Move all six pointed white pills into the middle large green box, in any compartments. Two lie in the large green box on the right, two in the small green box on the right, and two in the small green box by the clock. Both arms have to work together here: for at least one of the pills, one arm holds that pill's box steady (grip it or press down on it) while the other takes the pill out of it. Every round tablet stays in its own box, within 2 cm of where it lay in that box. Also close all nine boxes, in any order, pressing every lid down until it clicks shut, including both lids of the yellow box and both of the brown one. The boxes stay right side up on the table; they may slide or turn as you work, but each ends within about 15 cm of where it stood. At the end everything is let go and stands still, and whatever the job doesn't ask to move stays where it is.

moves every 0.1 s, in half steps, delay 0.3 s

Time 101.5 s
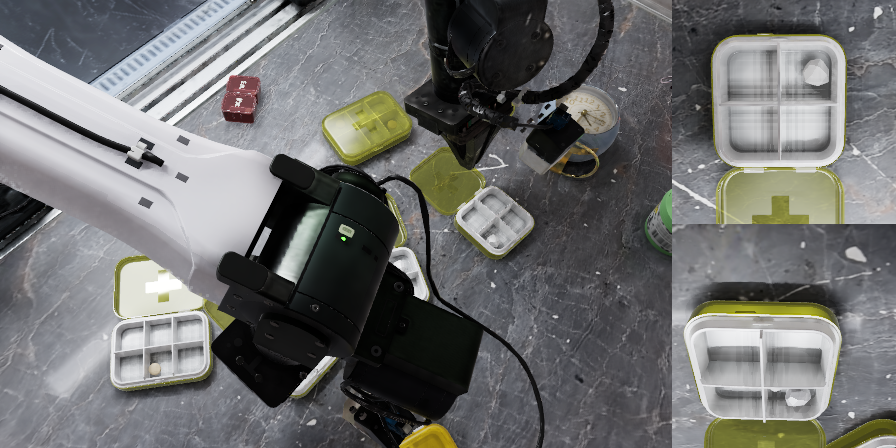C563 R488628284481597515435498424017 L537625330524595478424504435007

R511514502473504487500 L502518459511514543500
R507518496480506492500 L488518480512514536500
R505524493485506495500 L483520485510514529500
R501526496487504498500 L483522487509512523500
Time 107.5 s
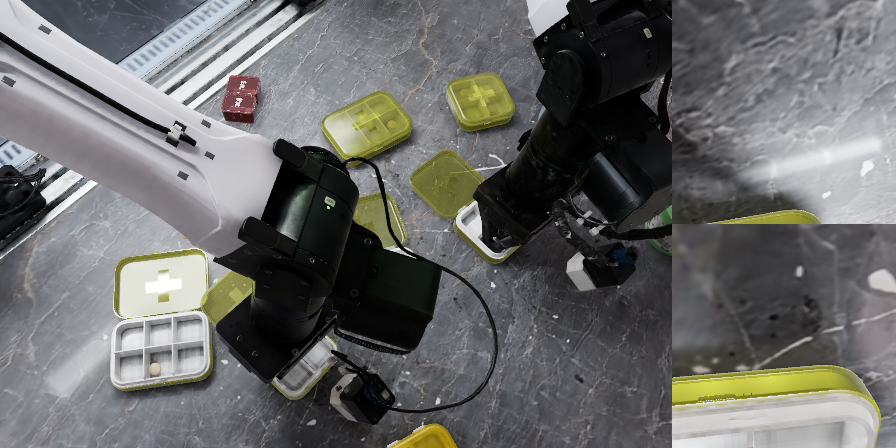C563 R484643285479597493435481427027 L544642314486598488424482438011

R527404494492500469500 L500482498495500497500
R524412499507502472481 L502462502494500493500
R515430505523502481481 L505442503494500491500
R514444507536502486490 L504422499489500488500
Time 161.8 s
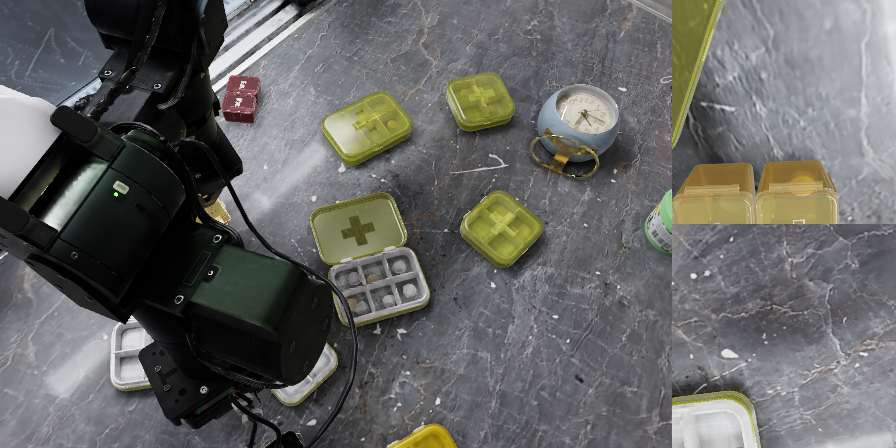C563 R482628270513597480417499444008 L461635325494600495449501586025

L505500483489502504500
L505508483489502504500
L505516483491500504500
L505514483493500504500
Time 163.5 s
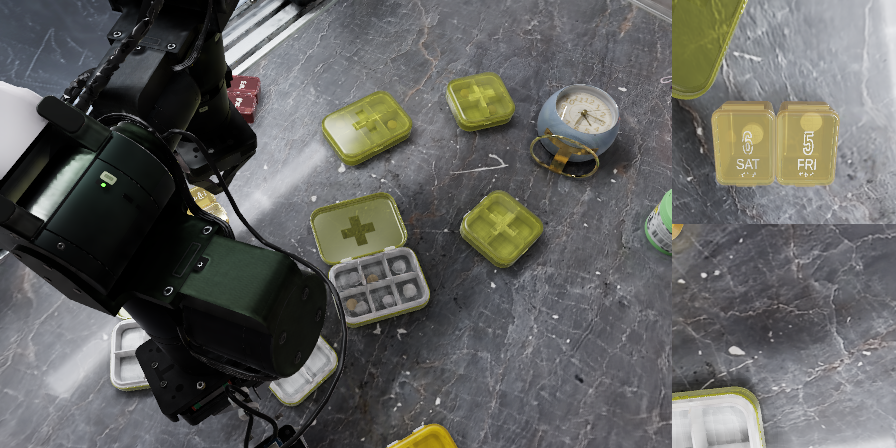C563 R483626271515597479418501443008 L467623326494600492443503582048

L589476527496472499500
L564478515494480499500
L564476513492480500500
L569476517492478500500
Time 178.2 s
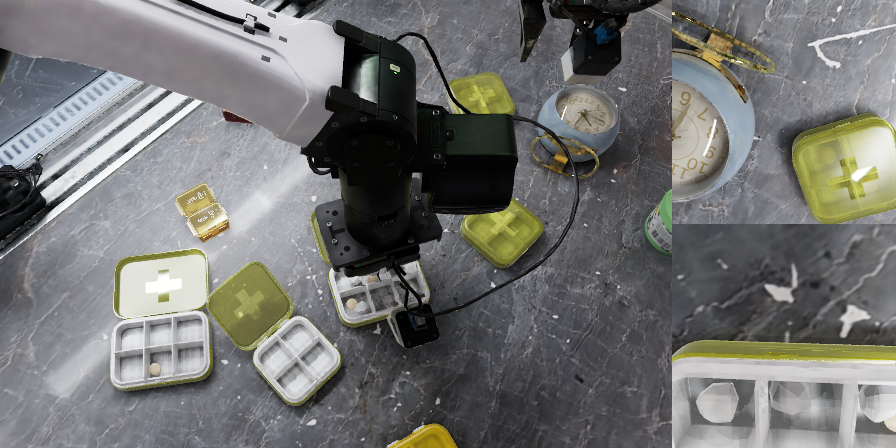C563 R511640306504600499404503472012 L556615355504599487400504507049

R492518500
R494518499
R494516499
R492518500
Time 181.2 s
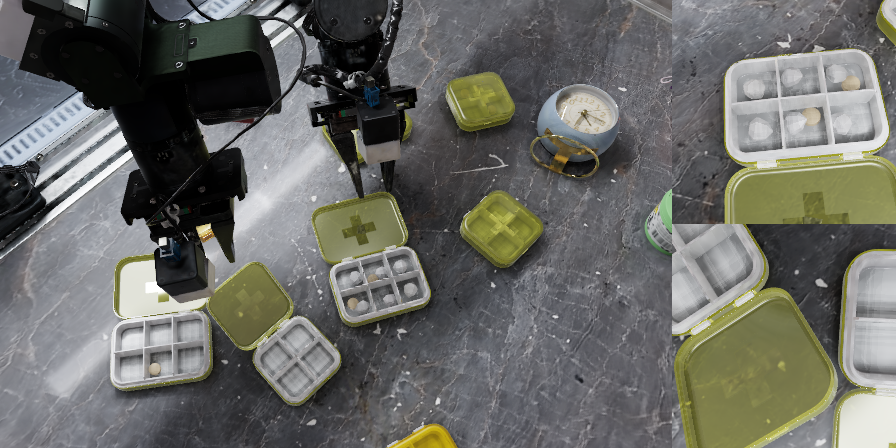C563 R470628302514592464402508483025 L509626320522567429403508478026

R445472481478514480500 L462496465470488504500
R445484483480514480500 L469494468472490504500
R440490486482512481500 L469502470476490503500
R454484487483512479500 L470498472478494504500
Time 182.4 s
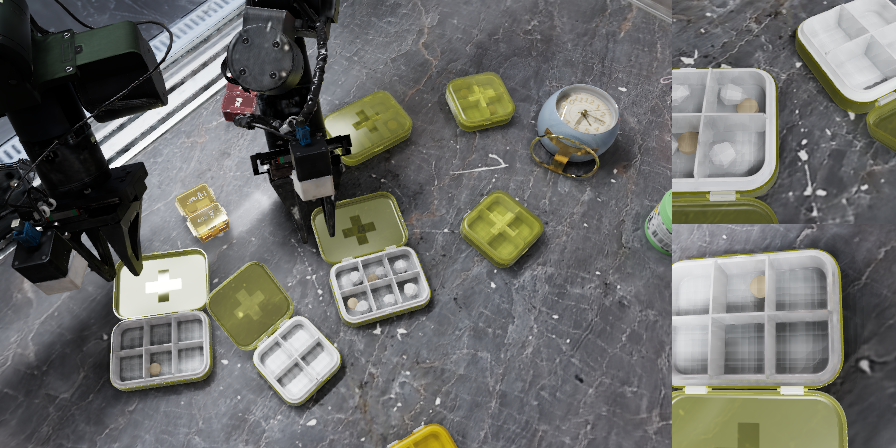C563 R447634301518584449402514489025 L496634313525556421404503472026

R507490493494502489500 L501490494
R509486494494500489500 L500494498
R511482494494500489500
R511480492494500489500
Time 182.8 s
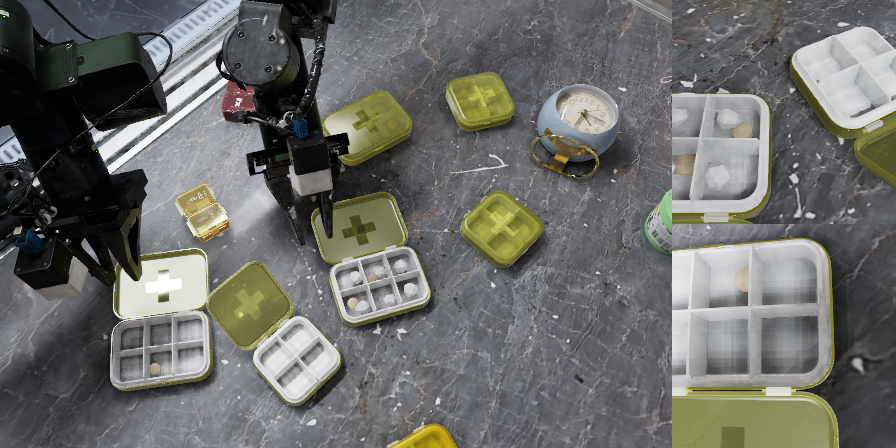C563 R446636301517584449402514489025 L495631311525552419404501471026

R511478492494502489500
R509478492494502491500
R509478492494502491500
R509478492494500491500
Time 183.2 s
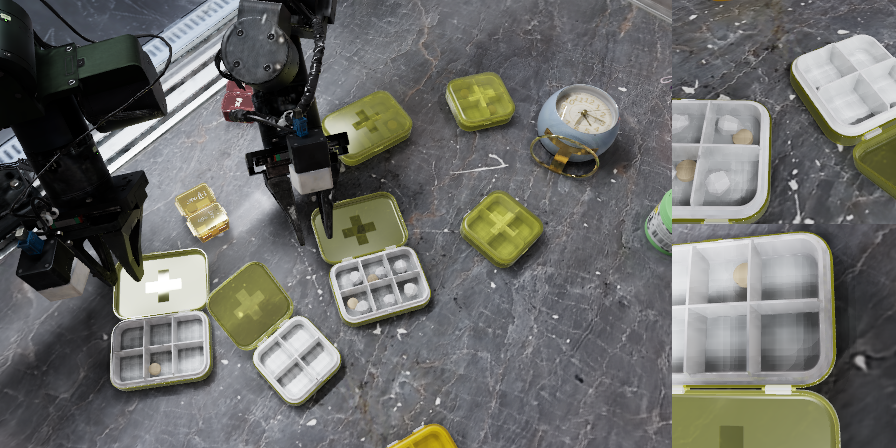C563 R447637301518584449402515489025 L495631311526552418404501471026

R507482494496500493500
R504488497
R502496500
R500498500
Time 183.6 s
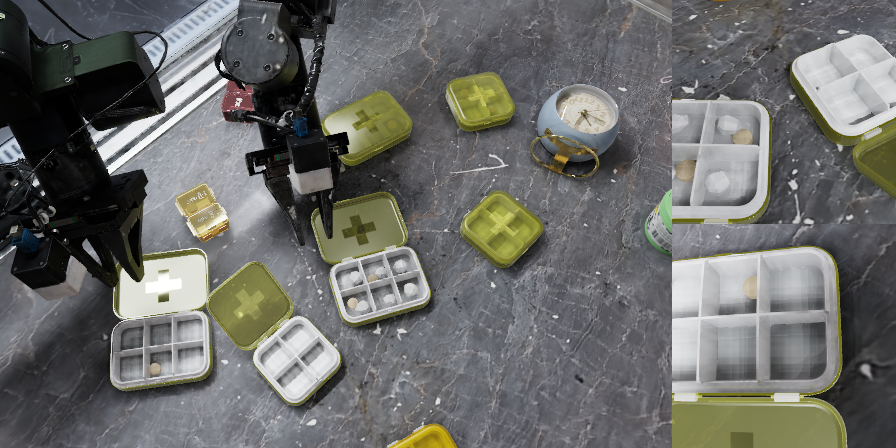C563 R448634300522582447402519489025 L495631311526552418404501471026

hold
hold
hold
R502498502
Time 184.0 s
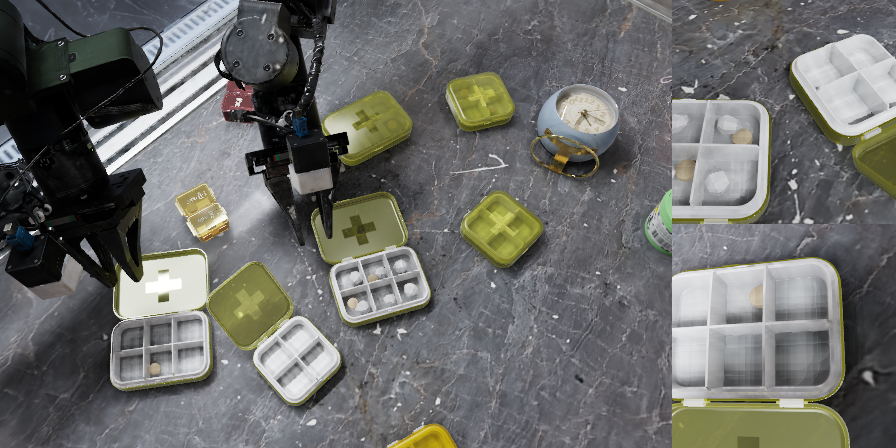C563 R447634299521582446402519489025 L495631311526552418404501471026

hold
hold
hold
R487522498497500515500 L501520504504500499500
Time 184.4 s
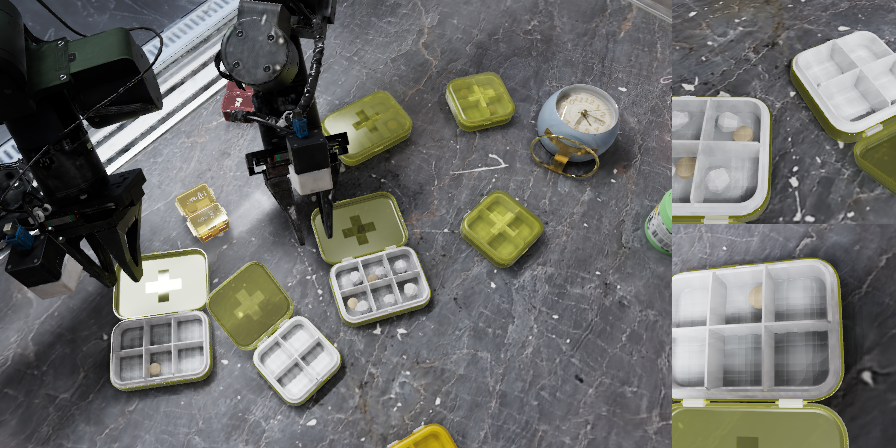C563 R448634299522582446402519489025 L495631311526552419404501471026

R474544493492500532500 L502542510512500498500
R463556491490500541500 L503556514516500497500
R459554490490500541500 L504568518518500496500
R470534494493500526500 L504562518516500497500
R479522496495500517500 L503548514514500497500
R485512499500500510500 L502534510510500498500
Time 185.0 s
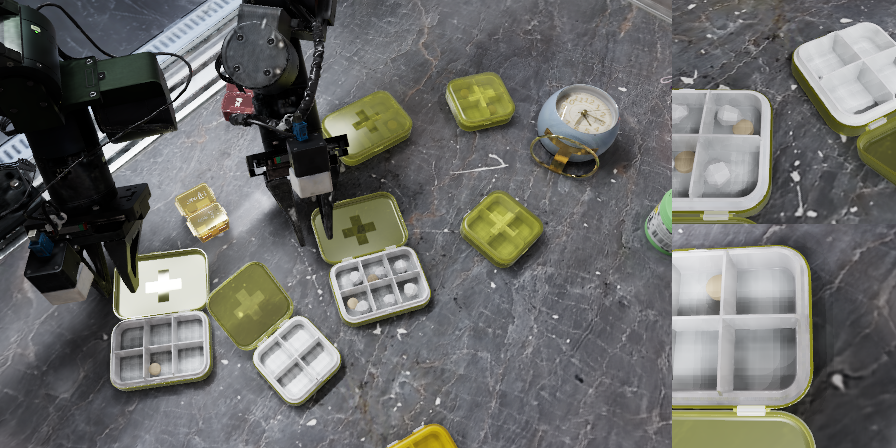C563 R443641298507581442401501489025 L495634312526555420404503471026

R486512501502500508500 L502528510508500498500
R488510500503500505500 L502524508506500499500
R490508500503502504500 L501522506
R490508500503502504474 L501522506506500499474
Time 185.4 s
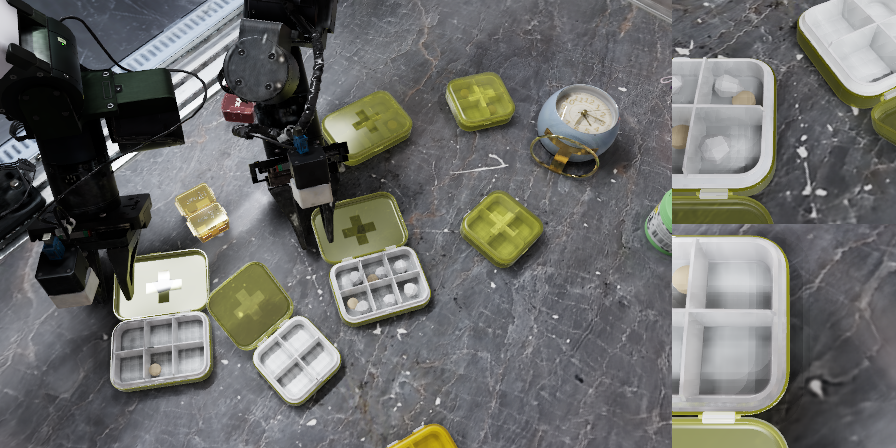C563 R442642298504580440401497488025 L495637313526556422404504471026

R490508502503502504474 L501522506506500499474
R490508502503500504492 L502522508506500499491
R490508502 L501522506
R488508502 L501522506
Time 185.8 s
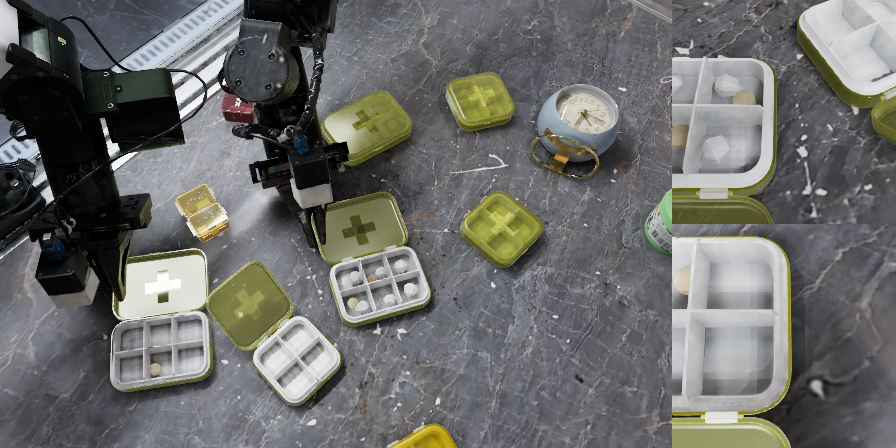C563 R442642298504580440401497488001 L495637313526556422404504471000

R490508500 L501522506
R489498504519500504499 L504520518523502503500
R487488509534500507499 L506518527540502506500
R490484510549498508499 L503514532553502510500
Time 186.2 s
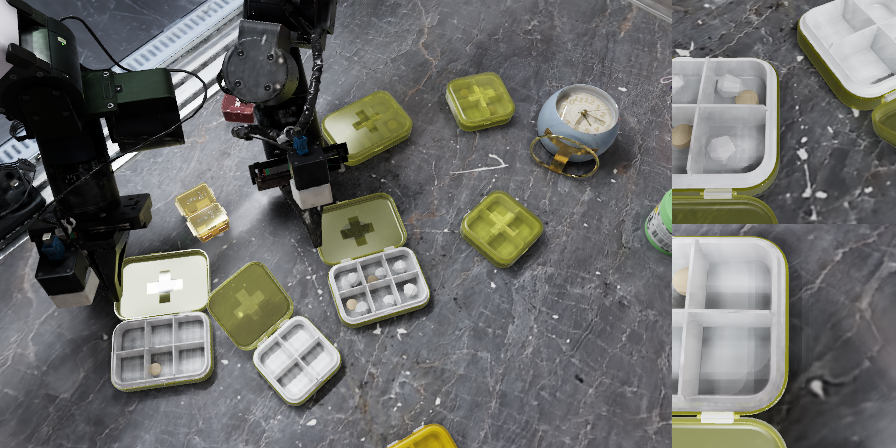C563 R442642298504580440401497489001 L495637312527556421405504470000

R490488510553496511499 L499510537560502514500
R495490513556492513499 L499508543562502516500
R499490516558488513499 L498506549563502518500
R501488516557486511499 L497504556563502518500
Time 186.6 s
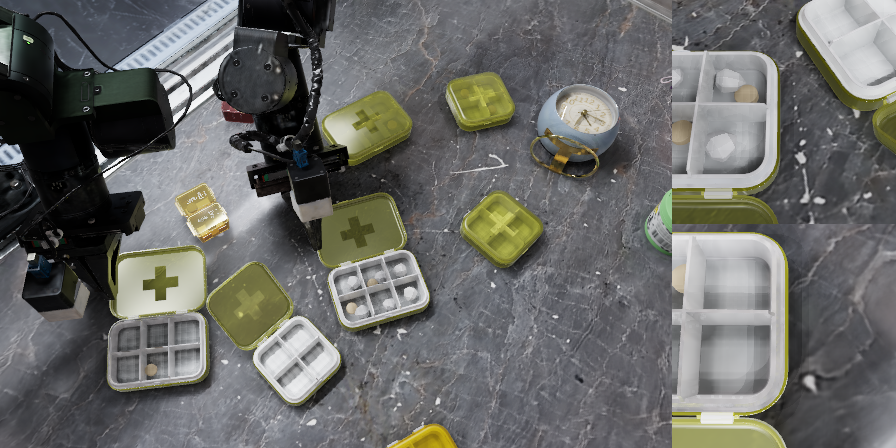C563 R441640298503590456400499492001 L495636311526567431404506471000

R503486516559486508499 L496500560563500520500
R503486516558486506499 L494500560563500518500
R503486516560486506499 L497500556563498518500
R503488516560486506499 L499500555562498516500
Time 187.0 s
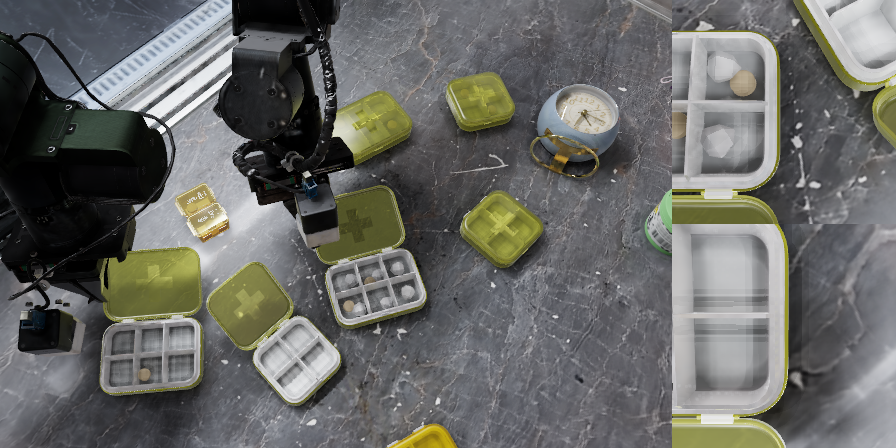C563 R441639297498598482400496492001 L494635312519584450404506474000

R503486516560488504499 L500498557560498516500
R503484516560488504499 L500492557560498516500
R503484514560490502499 L500490557560498516500
R504484509560490502499 L499488555562498516500
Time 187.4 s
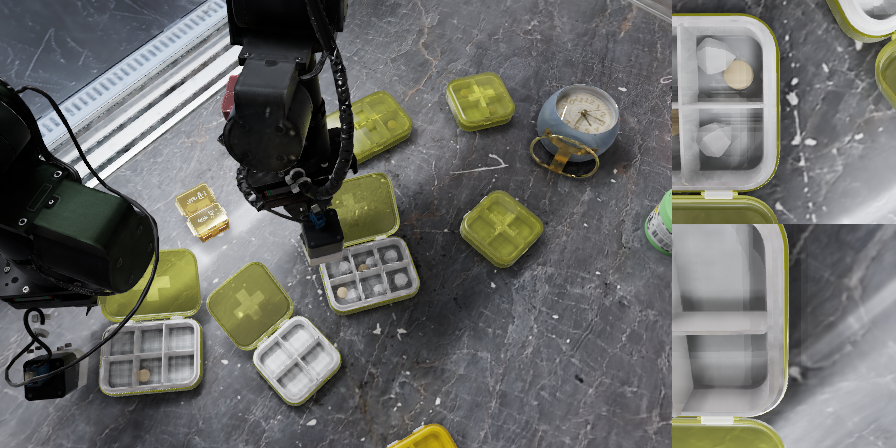C563 R441637297494599509401495491001 L494635314512595473403505475000

R504484507558492502499 L500486557562498516500
R504486507551492500499 L499486555560500516500
R504488509545492499499 L501484553559500517500
R500488512532494497499 L502484549552500514500
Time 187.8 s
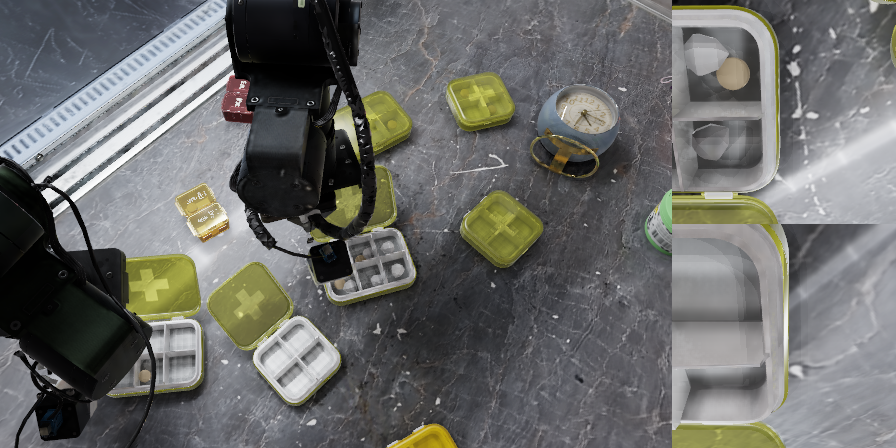C563 R441637296490593535401494489001 L493634315506600496403504475000

R499488515522496498499 L501486545546502513500
R499490516514498499499 L501486547537502509500
R499490515512498500499 L502488549528502508500
R500492510510500500515 L502488549522500506500
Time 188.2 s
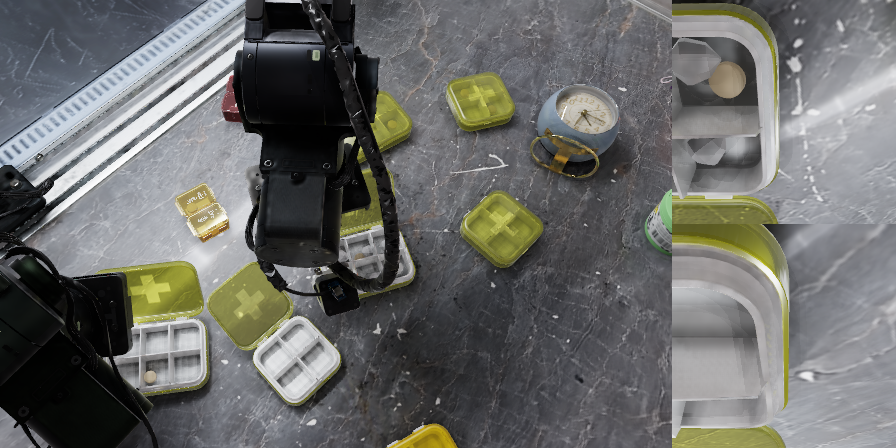C563 R441636296489587548401496485001 L493634315500599514403504475000

R502492510510500498515 L502488540517500505500
R502496508508502498511 L503490532513500503500
R501498504 L504490530513500503500
L503492524511500502500
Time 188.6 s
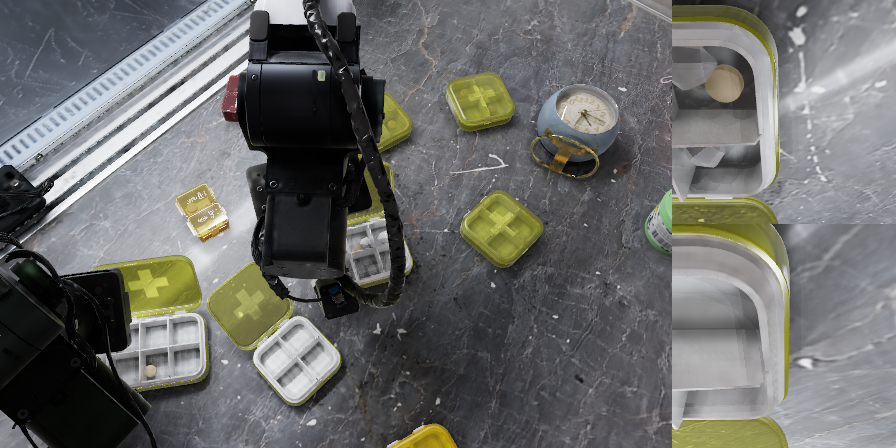C563 R441635297489586550401497484014 L493634317499598521403504476000

L504492518507500503500
L502494510504500501515
L499494504500500500515
L500494498498500500511
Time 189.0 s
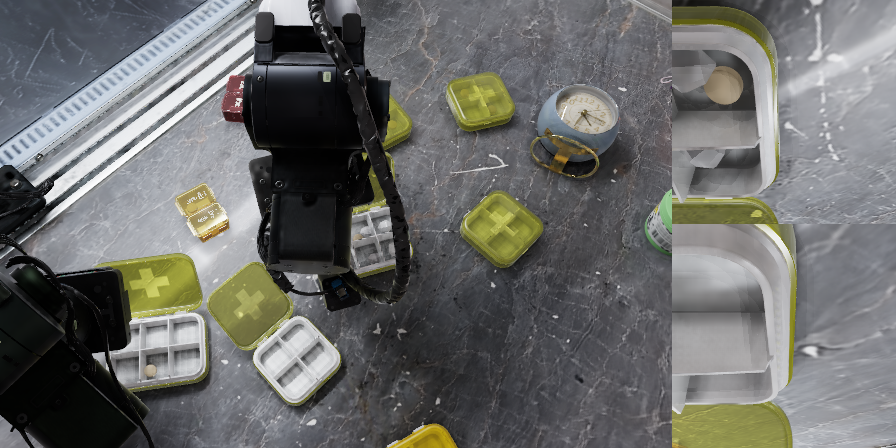C563 R441635298489584553401497485015 L493634320497597526403504476000

L499496494
L499494494
L499494494
R502490491491498496500 L499494494
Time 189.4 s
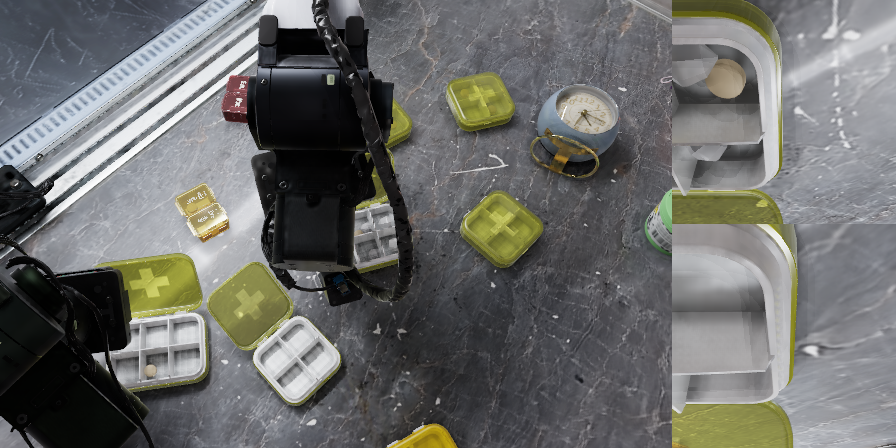C563 R441635298490584553401497485015 L494634322497596528403504476014

R503478485484498491500 L499494494
R502460481474496485500 L502484487491500498500
R502446479469496480500 L502472481485500497500
R500440488471498479500 L503456477479500496500
R495442495478498480500 L505444476477500497500
R493430506482498491500 L503440485479500496500
R490418512482498502500 L502442491483500497500
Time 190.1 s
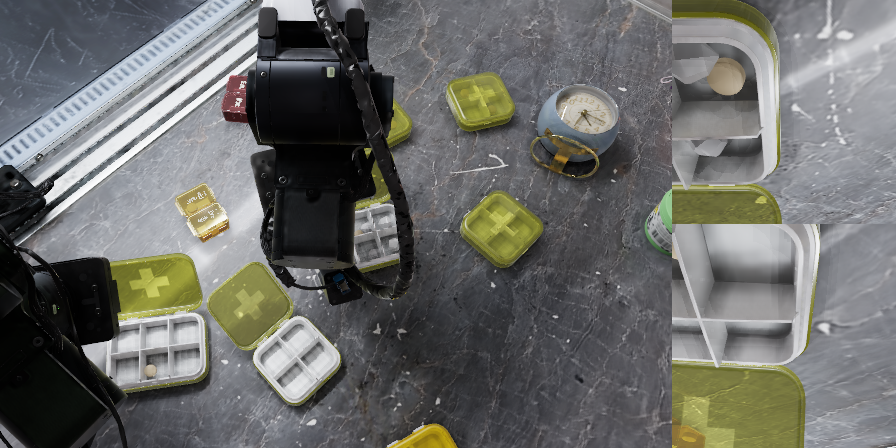C563 R443626296500591541402508484015 L493630320497597523403502476014

R503416514470500504500 L507432493477500497500
R509424516458504505500 L511418494469500496500
R509448516448510505492 L516414499458500492500
R512466510443516501492 L520414500449500488500
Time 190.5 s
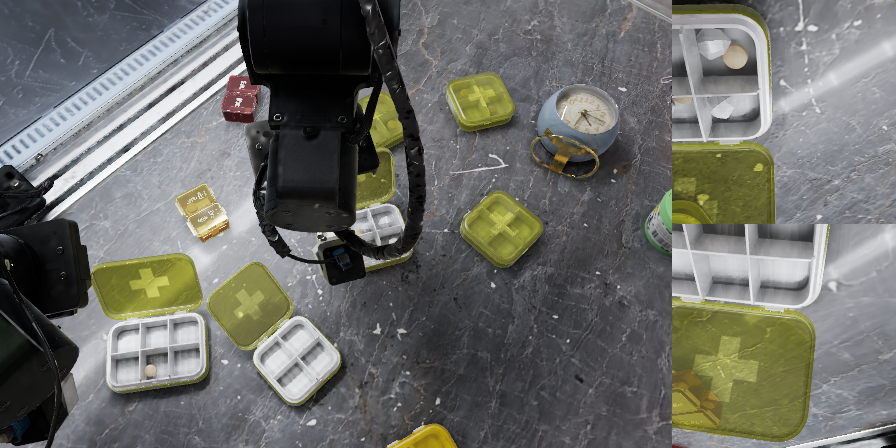C563 R444615296503594534402510481015 L493621319497599514403500476014

R513482505439518500500 L527440503443498481492
R520488500438520496500 L530462498440498478492
R524492497435522493500 L532484496438496474500
R525496493435524491500 L530492488434494475500
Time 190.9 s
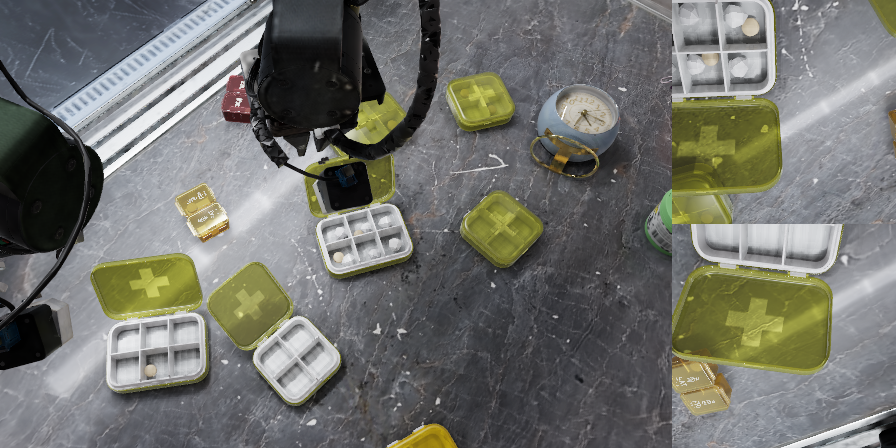C563 R446608302500599511403503476005 L495606325499600495403498476009

R528502496436524487500 L527512484434494475500
R532508497438524484500 L522526479434494477500
R532526497450522484500 L518546468450496484500
R534534495460520482500 L514554458465496489500
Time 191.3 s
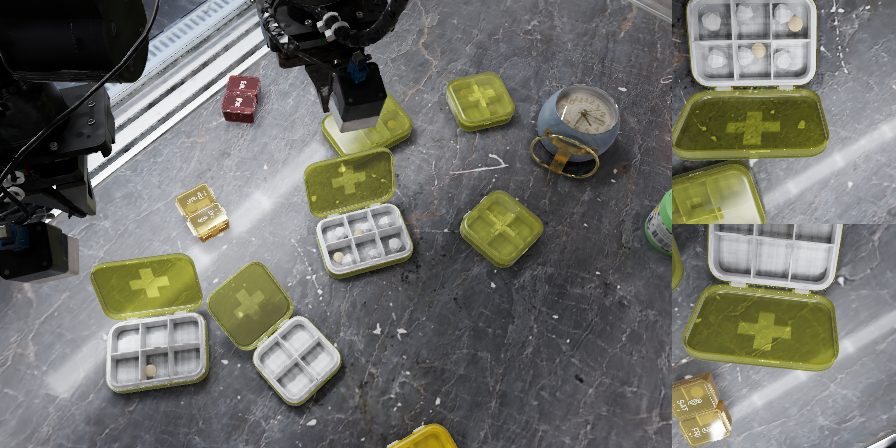C563 R448607306501599484403497477005 L500607334509596473403502475003

R532540496467518480500 L511558453476496493500
R532530496476514481500 L508548460482498493500
R526546497482510483500 L508552470489498494500
R521558494487508484500 L507550476491498494500
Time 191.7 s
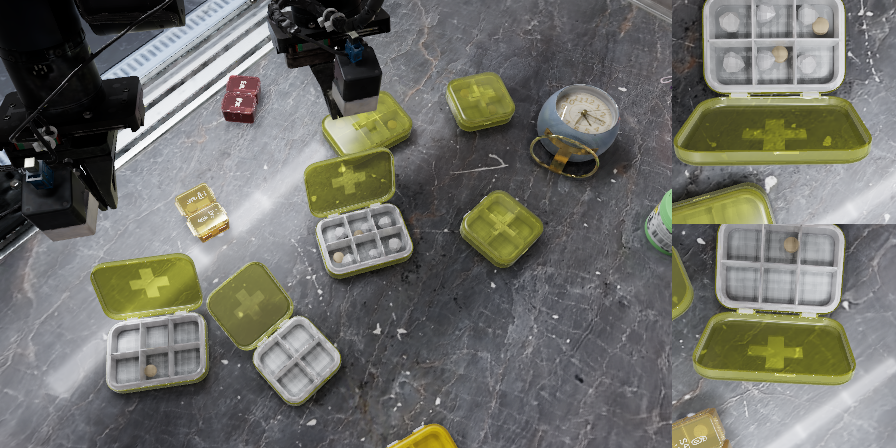C563 R451612308500594465402494483005 L501617337514591460404503474003

R516566497489506488500 L508548480493498493500
R518558498493504487500 L507544482495498495500
R522540498493502485500 L508532478493498495500
R518532496493502487500 L505518476493500495500
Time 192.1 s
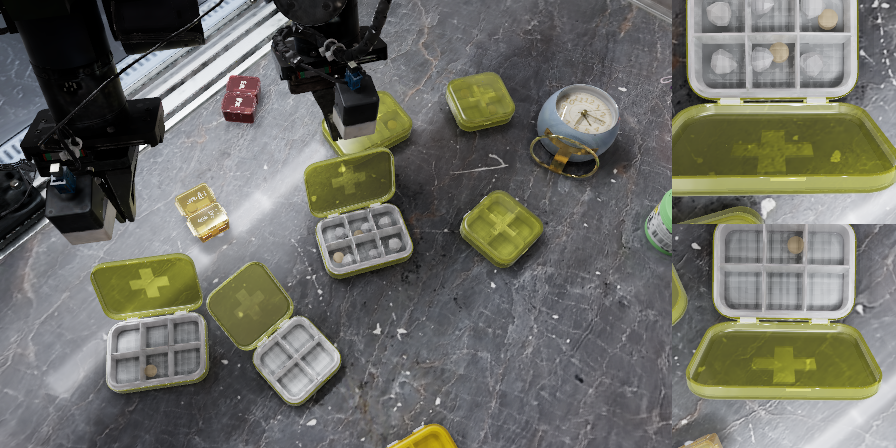C563 R451621309499592461401494487005 L501626337514591460404503474003

R514528497494500489500 L505510476493500495500
R509526496492500491500 L506506478493498495500
R507524494493500493500 L506506480493498495500
R507522494493500493500 L507508482495498495500
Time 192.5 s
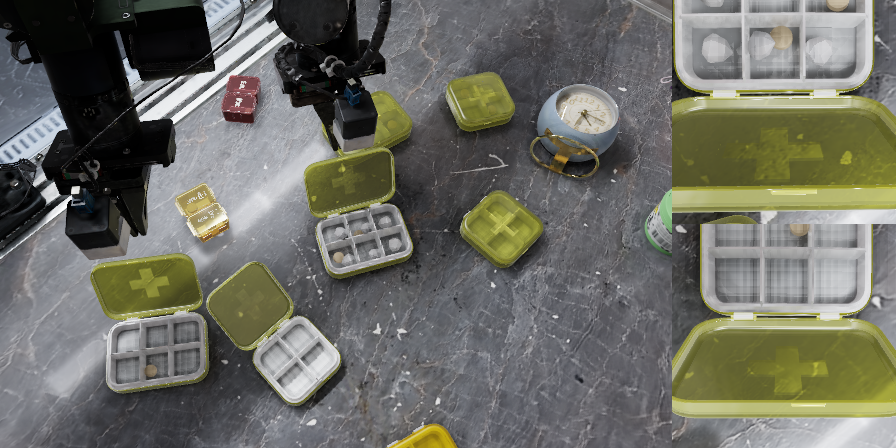C563 R452627309500592461401495487005 L501629337514591460404503474003

R507522494493500493500 L505508487495498495500
R505522495493500493500 L504504491
R505518495493500493500 L503500495
R505512495493500493500 L501498496
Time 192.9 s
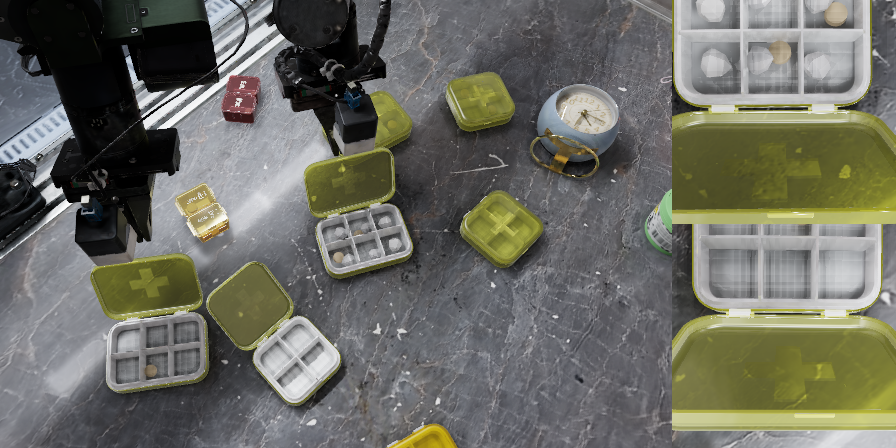C563 R452630309500592461401495487005 L502629335515590459404504473003

R505508495493502493500
R505504493493502493500
R505504493493502493500
R505502493493500493500
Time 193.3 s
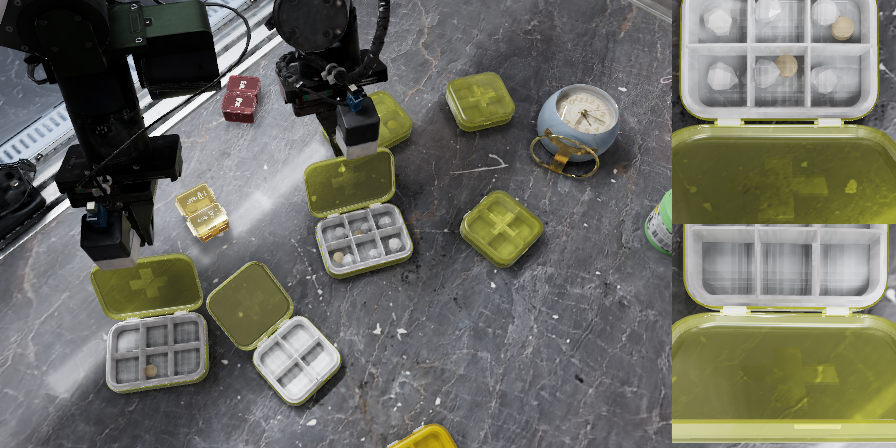C563 R452632309500592461401494487005 L502629334517589457404505472003

R505502493493500493500
R505502493493500495500
R505500493495500495500
R503500495
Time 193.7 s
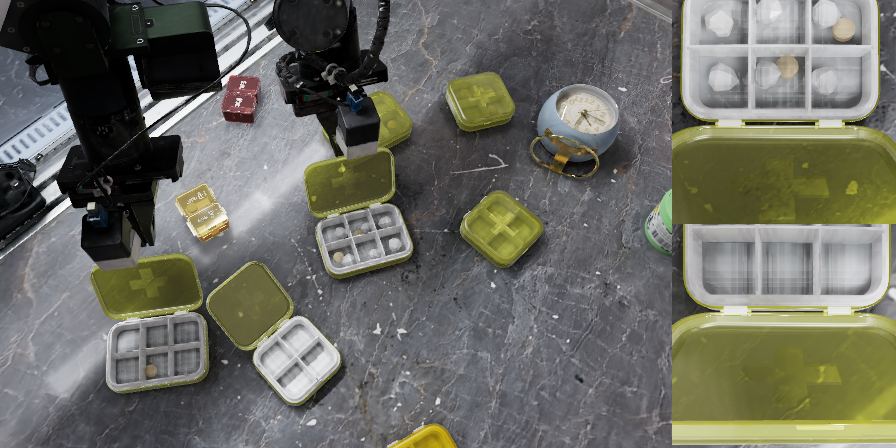C563 R452632309500592460401495487005 L502629334517589457404505472003

hold
hold
hold
hold
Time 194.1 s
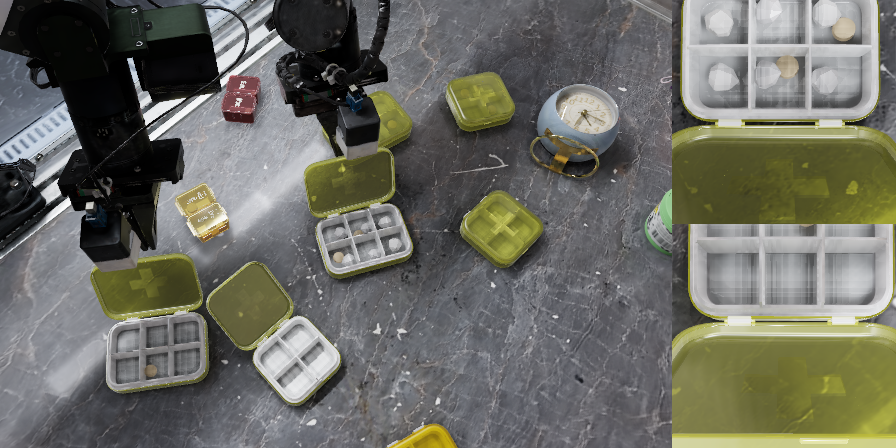C563 R452632308502591458401496487005 L502629334517589457404505472003

hold
R498512490 L502510502
R496526478 L502522500
R496522472 L505518493
R505508473 L504506481
R516480468 L509480463
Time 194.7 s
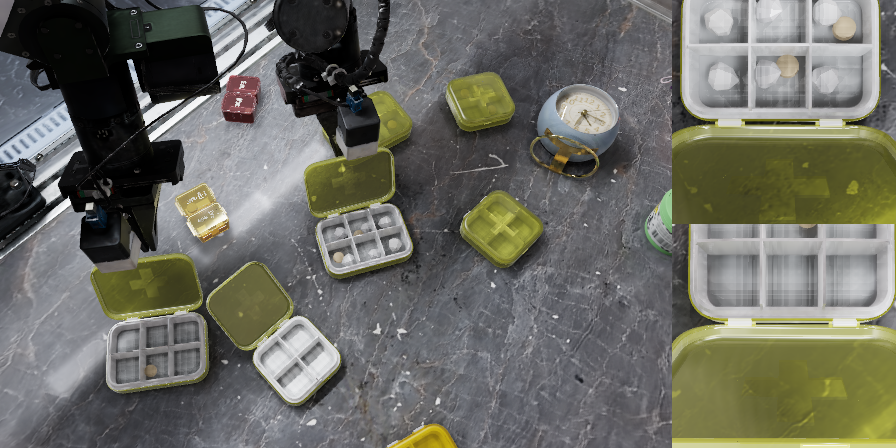C563 R451635307501591458401496488005 L502631335517590459404505472003

R517462462 L511458447494502501500
R515454454 L514448438494502501500
R515450454 L511454445
R514464450498494502500 L511478453
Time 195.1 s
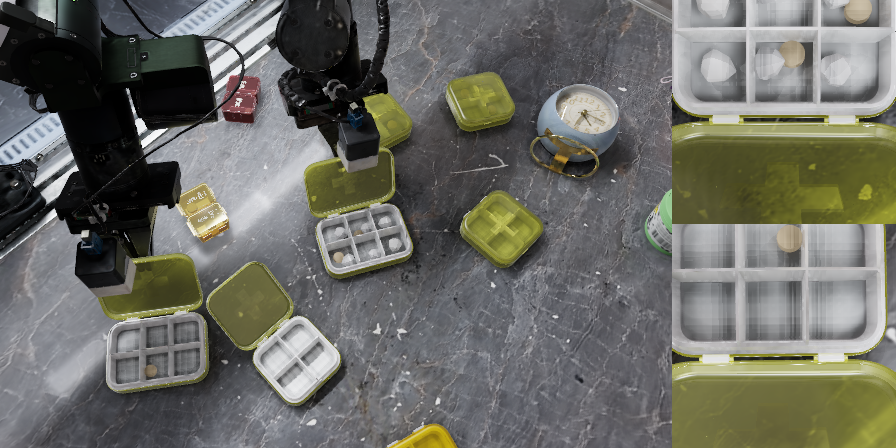C563 R451635302501591458401497489005 L503631332517590459404506472003

R511478447498494502500 L513494454
R513494434498494502500 L516508440
R521502422498492500500 L521510424
R523502444500492498500 L515504442
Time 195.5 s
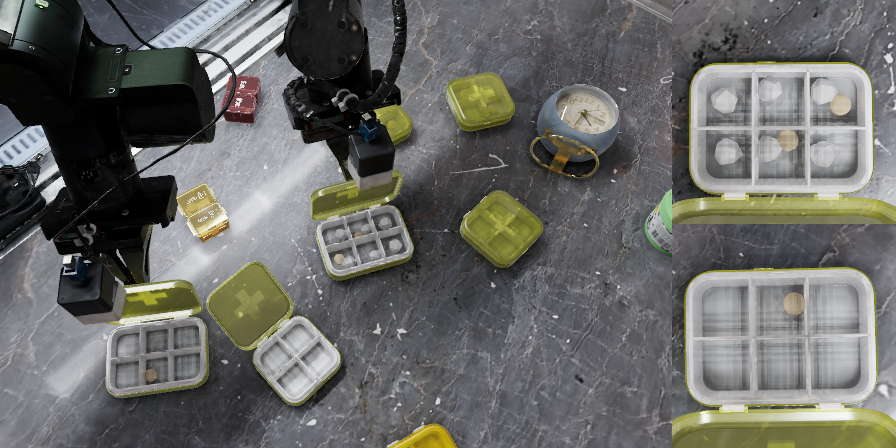C563 R452630294501591458401497491005 L505627323518589458404506472003

R524522450500490498500 L511514447496504503500
R524540448502488498500 L510526449496504503500
R520536457502492498500 L508522451495504503500
R520542469504492497500 L506528460493504504500
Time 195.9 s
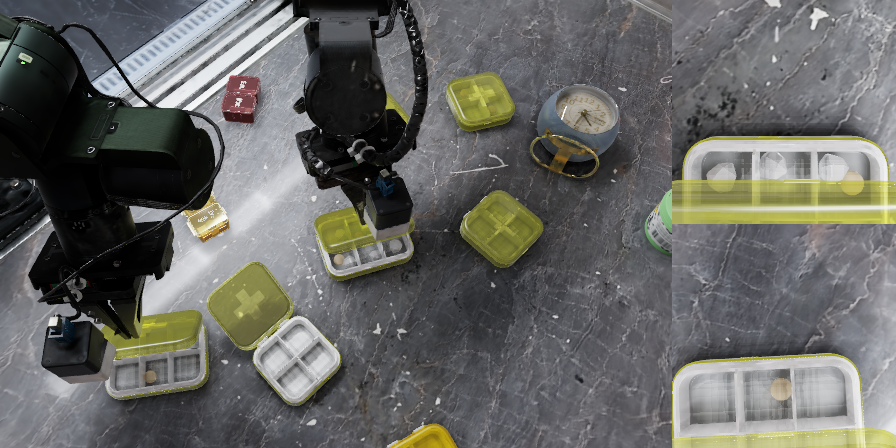C563 R453630284500590457400496491005 L508631315518590460404507472003

R528544486503490495500 L505536473495504503500
R521540494505492497500 L501524475492504502500
R516530497505494497500 L501524485
R515494501507496494500 L501524496
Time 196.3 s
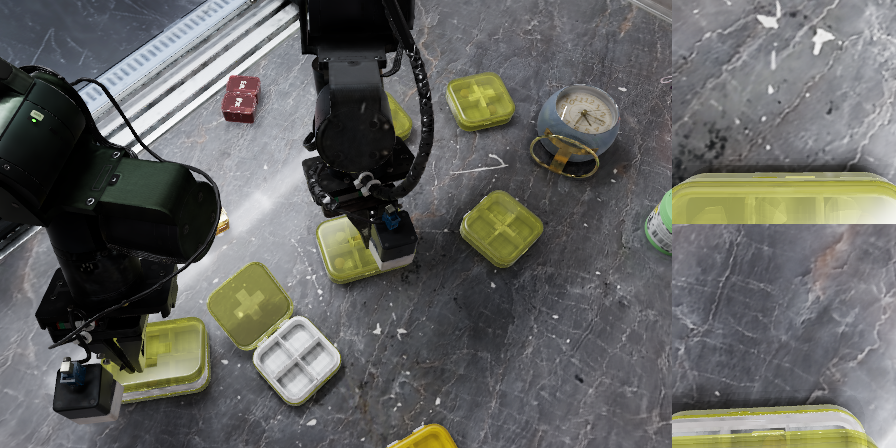C563 R454636278500590456401495490005 L509635310518590459404506472003

R509474502507496496500 L500524502
R507458505507498496500 L499500506505502503500
R511444502505498495500 L500474508507502503500
R531440510500488488500 L500458510507502503500
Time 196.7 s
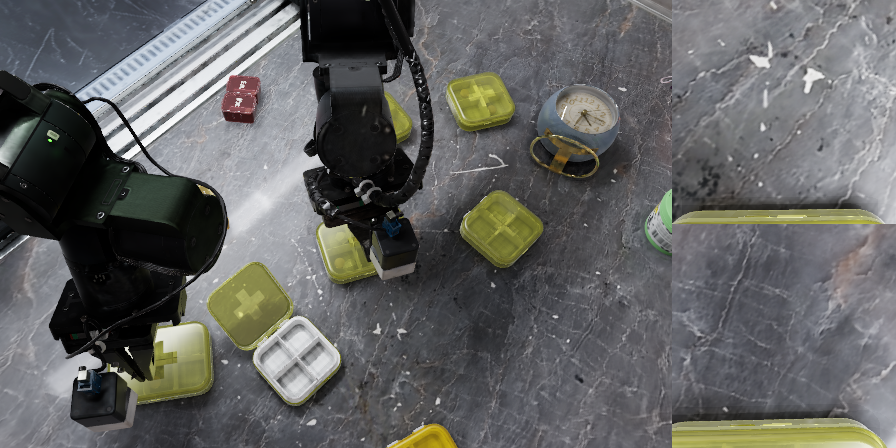C563 R455637277501590456401495488005 L510635307518588455404505473003

R543442522494478483500 L500444508505502503500
R553454530487470478540 L507420513503496504500
R562462532480464473540 L514396518502492502500
R558474525476466474540 L532386528498484502500
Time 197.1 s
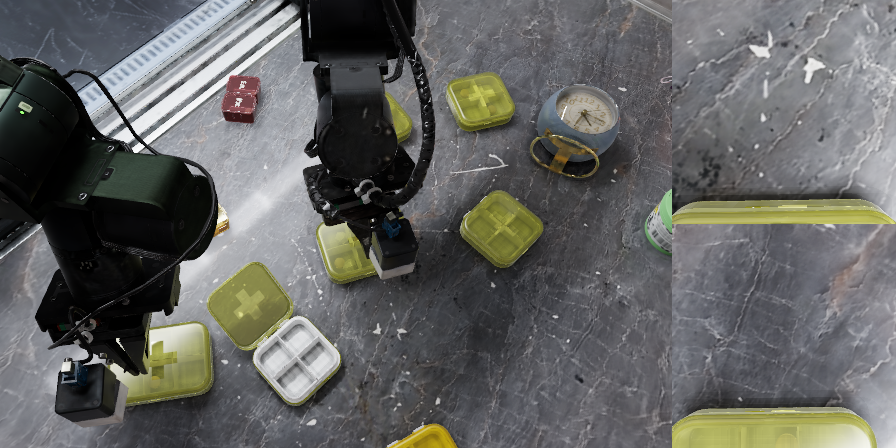C563 R456630278505589455401498485005 L509635309517590460404506473003

R551482520476470474540 L549392541494478501500
R549480512479476476539 L552416546494476501500
R551476512479478476519 L558442555496474501540
R554472513476478474505 L560466563498474500540
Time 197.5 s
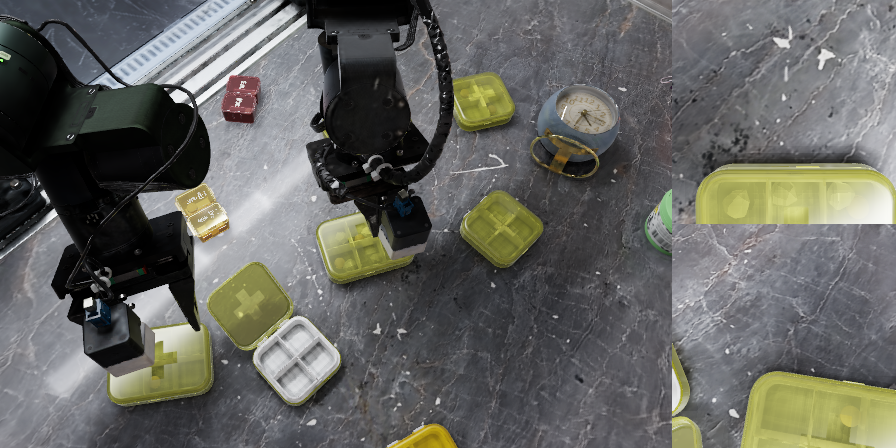C563 R463627284522584450406505468073 L513624312518591462405506469003

R550474516477478476500 L560476565498474500527
R550472516476478474500 L564474564496472499507
R552470516476478472500 L563466560493472497500
R552470516476480472500 L563466557493472497500
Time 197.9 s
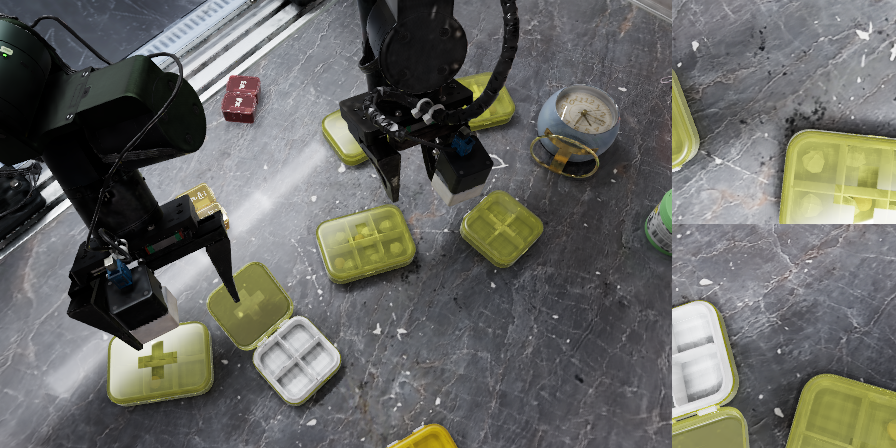C563 R468626288534577445411508456092 L523620321521591466409505458045

R551472518474480475500 L565466558493472495500
R549476521475480477500 L566470562493472497500
R545482521476480481500 L561472561495474497500
R541498520479482486500 L563470560493474495500
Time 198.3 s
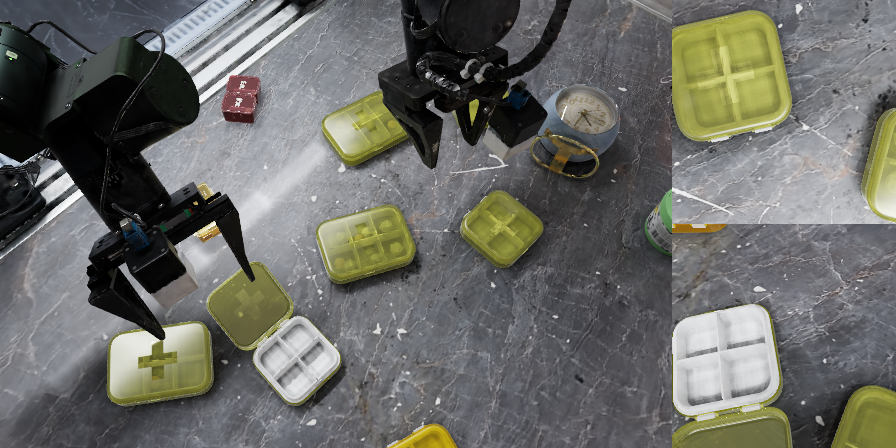C563 R473625291546567442417510445092 L533619331526591469416505446048

R539508521483486489500 L563472560493474495500
R537514519486488491500 L561474561493474495500
R531504514490492490500 L558472553493476493500
R526492507496496489500 L548472545493480493500
